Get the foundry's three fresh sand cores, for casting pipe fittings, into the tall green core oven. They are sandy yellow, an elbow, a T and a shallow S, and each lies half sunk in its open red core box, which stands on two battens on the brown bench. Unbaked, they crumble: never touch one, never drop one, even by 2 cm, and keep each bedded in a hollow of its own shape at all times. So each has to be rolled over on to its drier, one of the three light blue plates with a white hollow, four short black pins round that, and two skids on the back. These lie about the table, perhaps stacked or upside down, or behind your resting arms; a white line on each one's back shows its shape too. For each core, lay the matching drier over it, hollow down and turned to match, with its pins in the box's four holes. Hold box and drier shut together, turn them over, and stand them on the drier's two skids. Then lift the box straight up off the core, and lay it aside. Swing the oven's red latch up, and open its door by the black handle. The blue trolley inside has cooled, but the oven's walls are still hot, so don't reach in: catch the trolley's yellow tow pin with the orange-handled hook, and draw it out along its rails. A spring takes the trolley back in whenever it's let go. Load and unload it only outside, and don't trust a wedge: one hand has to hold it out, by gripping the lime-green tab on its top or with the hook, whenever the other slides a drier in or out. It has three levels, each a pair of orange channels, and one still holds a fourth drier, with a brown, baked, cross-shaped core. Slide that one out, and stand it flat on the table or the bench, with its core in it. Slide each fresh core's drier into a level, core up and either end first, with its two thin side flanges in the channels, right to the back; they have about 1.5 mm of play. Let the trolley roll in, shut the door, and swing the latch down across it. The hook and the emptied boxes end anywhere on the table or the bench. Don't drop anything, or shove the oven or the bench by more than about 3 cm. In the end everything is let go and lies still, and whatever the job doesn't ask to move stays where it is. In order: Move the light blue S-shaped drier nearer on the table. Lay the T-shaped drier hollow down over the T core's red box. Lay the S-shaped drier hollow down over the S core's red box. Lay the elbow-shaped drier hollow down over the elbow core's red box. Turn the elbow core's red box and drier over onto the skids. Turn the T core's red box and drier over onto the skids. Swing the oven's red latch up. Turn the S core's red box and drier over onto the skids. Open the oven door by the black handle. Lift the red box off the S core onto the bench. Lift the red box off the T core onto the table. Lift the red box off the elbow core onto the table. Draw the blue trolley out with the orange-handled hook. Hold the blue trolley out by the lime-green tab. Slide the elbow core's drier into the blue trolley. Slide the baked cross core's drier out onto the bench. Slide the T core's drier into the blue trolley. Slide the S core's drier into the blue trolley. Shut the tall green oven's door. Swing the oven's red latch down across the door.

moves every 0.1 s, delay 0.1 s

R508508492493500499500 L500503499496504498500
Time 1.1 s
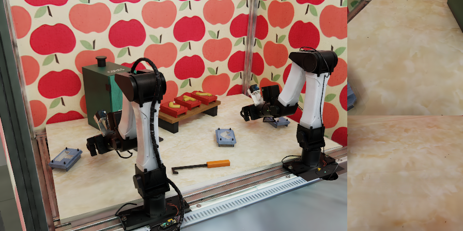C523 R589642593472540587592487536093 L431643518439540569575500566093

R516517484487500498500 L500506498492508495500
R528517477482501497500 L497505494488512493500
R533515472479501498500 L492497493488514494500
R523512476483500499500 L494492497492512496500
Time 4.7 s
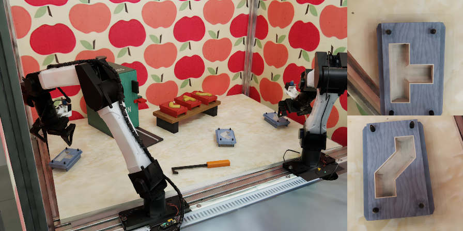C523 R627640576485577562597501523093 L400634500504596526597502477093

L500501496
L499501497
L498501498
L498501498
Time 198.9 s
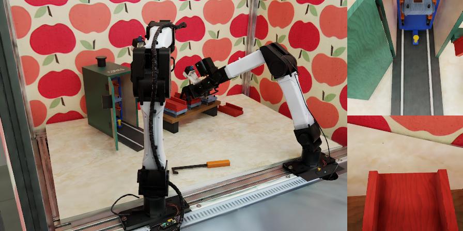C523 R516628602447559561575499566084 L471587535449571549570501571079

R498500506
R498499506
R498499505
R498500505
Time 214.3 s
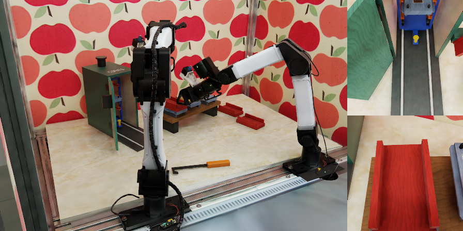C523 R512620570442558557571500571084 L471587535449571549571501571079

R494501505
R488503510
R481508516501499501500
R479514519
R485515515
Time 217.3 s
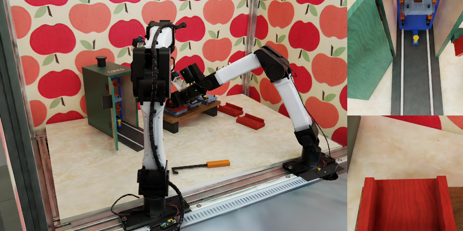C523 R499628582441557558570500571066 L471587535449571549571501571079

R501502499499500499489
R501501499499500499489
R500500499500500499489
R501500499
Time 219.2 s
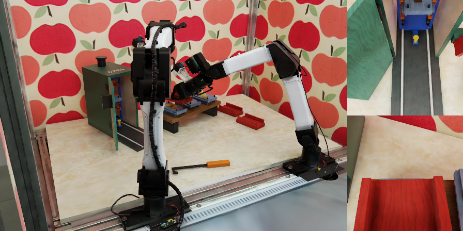C523 R506617576442560556569499572064 L471587535449571549571501571079

R515480471503495507490
R523487465502494505490
R520486462502495506490
R514485462503496507490
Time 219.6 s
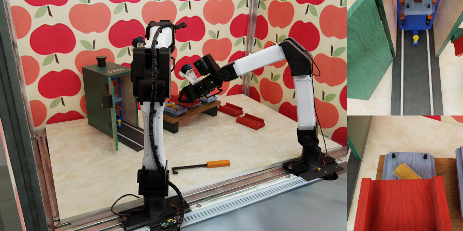C523 R512617568441560554566498575064 L471587535449571549571501571079

R506485468503497507490
R502488476502498507490
R501488485502500507490
R502489490502501507490
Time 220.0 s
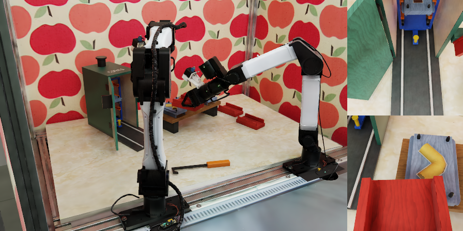C523 R514618555436559549560498580064 L471587535449571549571501571079

R500488483502500507490
R498488477502499507490
R495490467502498507490
R493493462502497508490
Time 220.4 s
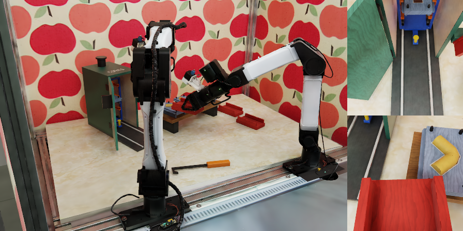C523 R514619549435559548558498582064 L471587535449571549571501571079

R494493466502498508490
R493497468501498507490
R491497470501499507490
R489501467500498506490
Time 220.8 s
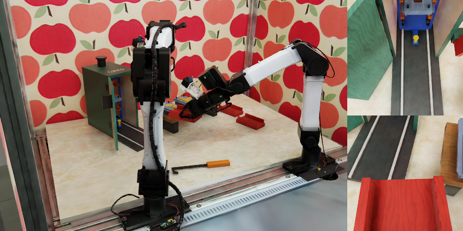C523 R511622537432559544552497585064 L471587535449571549571501571079

R491503474500499505490
R489507474499499504490
R486509472500499504490
R482508466500498505490
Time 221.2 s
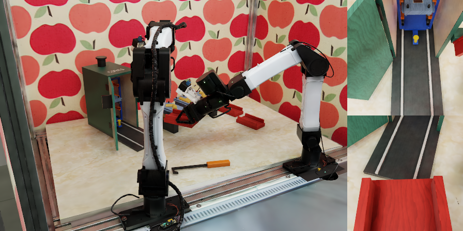C523 R507622527428557540547499588064 L471587535449571549571501571079

R484502473499498506490
R483498475499499506490
R481495474499499507490
R482494478499500507490
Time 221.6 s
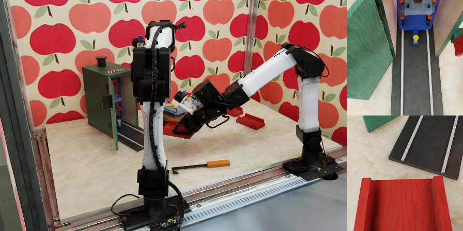C523 R503628515427559535541498591064 L471587535449571549571501571079

R485496479499499506490
R487496484499500506490
R487494489499501506490
R487494489499501506490
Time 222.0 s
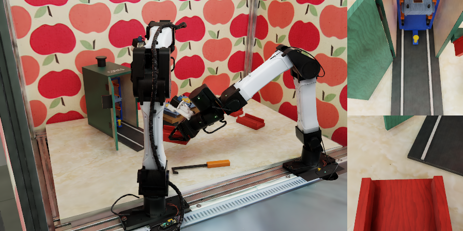C523 R500630508426559531538498593064 L471587535449571549571501571079

R485495486499501506490
R482496483499500507490
R475500477499498506490
R470503472499496505490
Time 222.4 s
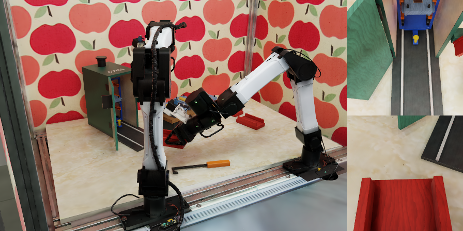C523 R496632503425559529535498594064 L471587535449571549571501571079

R470502474499496505490
R468504477499496504490
R465506480499496503490
R460509480499496502490
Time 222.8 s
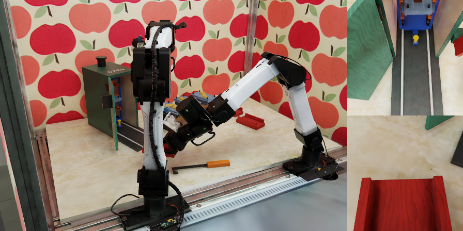C523 R487636495423559526531499595064 L471587535449571549571501571079

R473507484499497502490
R475510485499496501490
R473510485500496501490
R473506487500497502490
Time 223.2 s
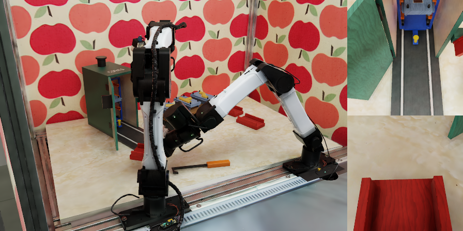C523 R477640492422558523528500596064 L471587535449571549571501571079

R478512489500497501490
R484516490500497501490
R485515491
R489515492
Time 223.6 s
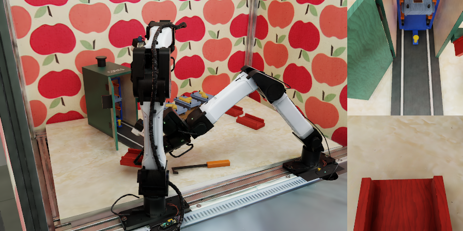C523 R470645490422558522527499596064 L471587535449571549571501571079

R491511493499498503490
R490506493499498504490
R489502493499498505490
R490500494499499505490
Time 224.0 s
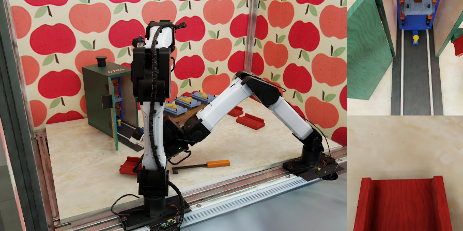C523 R469652489423561522526498597064 L471587535449571549571501571079

R493500495499499505490
R494500495499499504490
R495502495499499504490
R496503495499499503490
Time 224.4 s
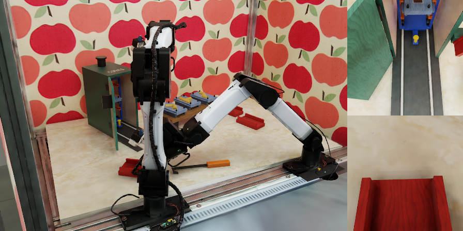C523 R468653489423560521526499597064 L471587535449571549571501571079

R496503495499499503490
R497503496
R498502496
R498502496
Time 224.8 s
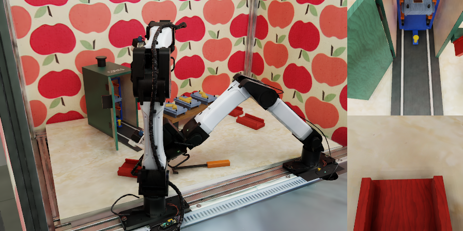C523 R467653489422559521526499597064 L471587535449571549571501571079

R498502496
R498502496
R499502496
R500502497
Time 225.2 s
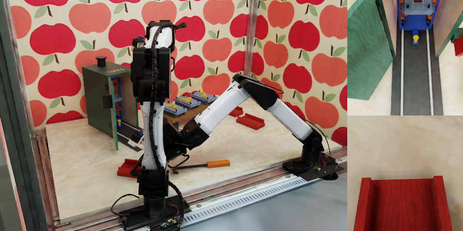C523 R467654489422558521526500597064 L471587535449571549571501571079

R501502498
R501501499
hold
hold
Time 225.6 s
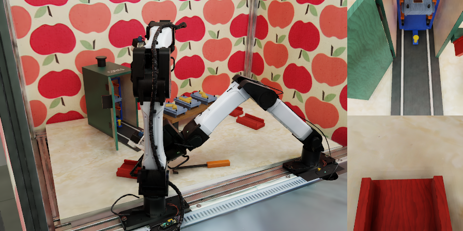C523 R467654488421558520525500597064 L471587535449571549571501571079

R501501501
hold
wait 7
R501501502500501499514
R501501504501501499505
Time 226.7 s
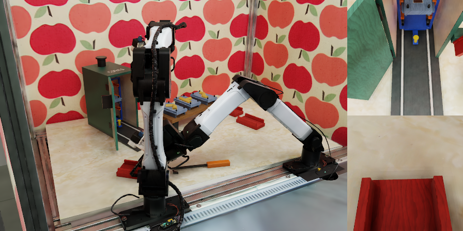C523 R467654488421558520525500597064 L471587535449571549571501571079

R503497503501501499517
R504492502501501499511
R507490502501501499509
R508486502
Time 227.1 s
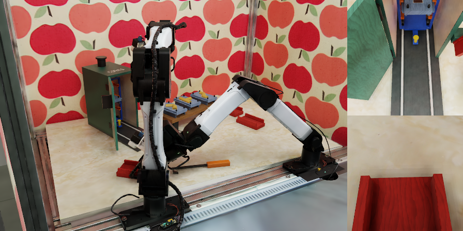C523 R467654488421558520525500597083 L471587535449571549571501571079

R512474500
R515459499
R521446497500500503500
R525436496499498506500
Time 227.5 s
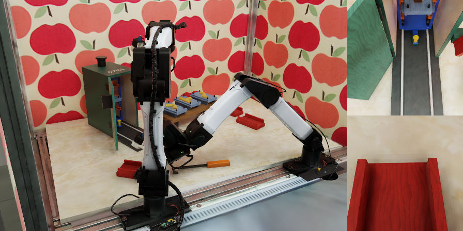C523 R471653487423560520524499597084 L471586535449571549571501571079

R532443503498496508496
R536455509498494510500
R529468509498494510500
R527476507498492509495
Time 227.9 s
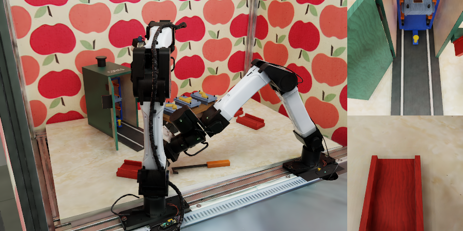C523 R483642487420557517520500598081 L471586535449571549571501571079

R527477508498492509495
R534477508499491509500
R522473505499492509500
R521473504499492509495
